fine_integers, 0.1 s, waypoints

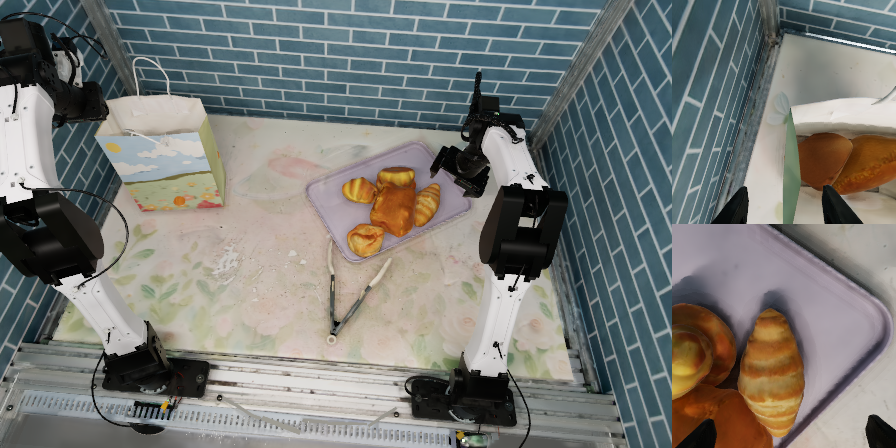R 477 -288 104, 20 15 -97, -39 -89 -22, 85. L 440 478 293, 59 15 -80, 24 -97 0, 45. Camera -154 -47 884, 53 2 -85, 8 -100 2
47673,-28848,10444,-28753,6259,-2530,8530,44018,47796,29310,-28838,-3454,-9693,4477

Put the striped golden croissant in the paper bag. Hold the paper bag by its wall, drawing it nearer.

46533,-27134,8844,-28533,6819,-52,7776,44018,47796,29510,-28678,-3517,-9805,4489
